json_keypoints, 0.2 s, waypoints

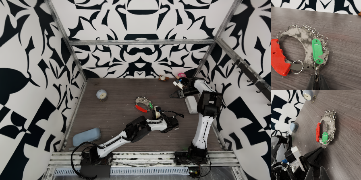R 408 -230 151, -1 92 -39, 56 -32 -76, 12. L 338 -100 22, 90 33 -30, 35 -94 -1, 5. Camera -116 62 885, 62 -1 -78, -1 -100 1
{"right": {"points": [409.4, -340.6, 198.1, 398.8, -225.2, 163.0, 416.9, -235.5, 138.5]}, "left": {"points": [231.0, -139.9, 57.7, 342.8, -111.9, 21.9, 334.1, -88.3, 22.1]}}

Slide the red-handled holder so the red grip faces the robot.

{"right": {"points": [409.4, -340.7, 198.3, 398.8, -225.4, 163.0, 416.7, -235.6, 138.7]}, "left": {"points": [224.9, -141.8, 61.8, 336.5, -113.3, 25.9, 327.9, -90.0, 26.2]}}
